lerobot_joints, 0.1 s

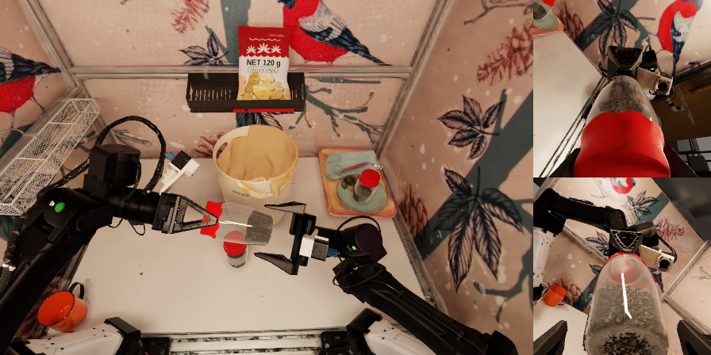R joints 33 50 28 49 -51 -19, 146 -53 375, 4 96 29, 75 -22 62, 93. L joints -27 66 85 -55 62 -22, 154 58 409, -7 -95 -30, -59 -20 78, 65. Camera -127 -40 841, 67 -3 -74, -3 -100 1
{"right_j1.pos": 33.4, "right_j2.pos": 49.9, "right_j3.pos": 28.3, "right_j4.pos": 49.0, "right_j5.pos": -51.0, "right_j6.pos": -19.0, "right_grip.pos": 99, "left_j1.pos": -27.4, "left_j2.pos": 65.6, "left_j3.pos": 85.0, "left_j4.pos": -54.9, "left_j5.pos": 62.0, "left_j6.pos": -22.1, "left_grip.pos": 69}

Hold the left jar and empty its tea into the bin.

{"right_j1.pos": 36.0, "right_j2.pos": 50.9, "right_j3.pos": 29.5, "right_j4.pos": 46.9, "right_j5.pos": -47.4, "right_j6.pos": -22.4, "right_grip.pos": 100, "left_j1.pos": -27.4, "left_j2.pos": 65.6, "left_j3.pos": 85.0, "left_j4.pos": -55.0, "left_j5.pos": 62.0, "left_j6.pos": -22.1, "left_grip.pos": 26}
